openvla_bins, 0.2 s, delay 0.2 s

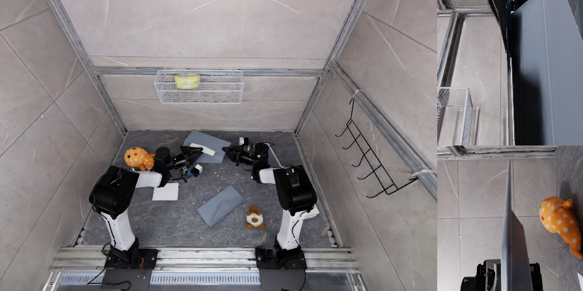R 30 21 905, -90 -33 28, -1 67 74, 5. L -88 26 895, 87 -36 33, -1 65 76, 14. Camera 894, 1 -65 -76

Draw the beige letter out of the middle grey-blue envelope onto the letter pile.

128 128 128 128 128 128 0 128 128 128 128 128 128 3
